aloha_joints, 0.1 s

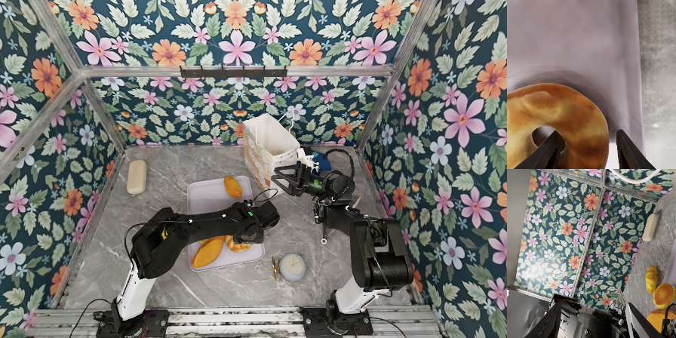R joints 3 92 42 79 -71 102, 341 -129 296, 24 96 14, 29 7 -96, 61. L joints -57 122 88 -47 -13 -57, 270 -39 24, 28 0 -96, 0 -100 0, 52. Camera -124 -52 893, 63 -1 -77, -1 -100 0
[-0.991, 2.136, 1.541, -0.818, -0.229, -0.988, 0.55, 0.052, 1.609, 0.741, 1.374, -1.239, 1.778, 0.65]

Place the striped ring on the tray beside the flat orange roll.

[-0.999, 2.111, 1.557, -0.856, -0.230, -0.997, 0.55, 0.052, 1.609, 0.741, 1.374, -1.239, 1.778, 0.64]
